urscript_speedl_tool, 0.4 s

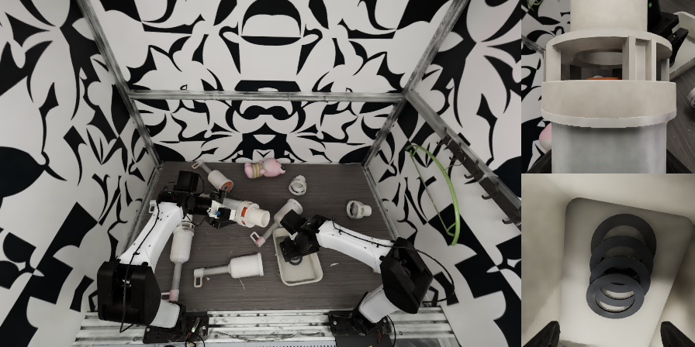R 164 839 323, -5 99 10, 95 1 31, 79. L -66 665 400, 88 46 15, -18 60 -78, 72. Camera 900, 3 76 65, 100 -4 0

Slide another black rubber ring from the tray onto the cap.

speedl(in_tool([-0.001, -0.002, -0.002, 0.01, 0.00, -0.01]), a=5) # right
rq_move(22) # right
speedl(in_tool([0.001, 0.000, 0.000, 0.00, 0.00, 0.00]), a=5) # left
rq_move(88) # left
